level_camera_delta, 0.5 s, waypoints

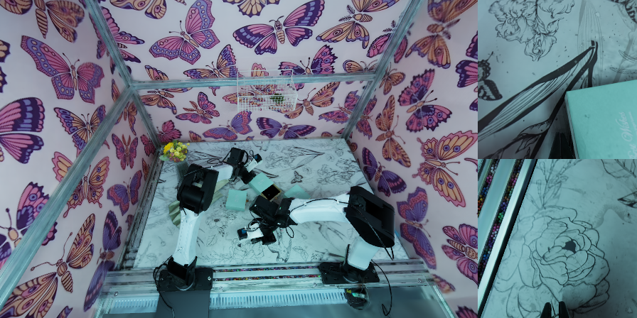R 41 826 272, -45 87 -19, -34 3 94, 9. L 58 838 611, 60 72 34, 49 0 -87, 0. Camera 872, -2 76 65, 100 2 0

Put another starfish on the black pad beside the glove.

R561472634502583498495 L500500500
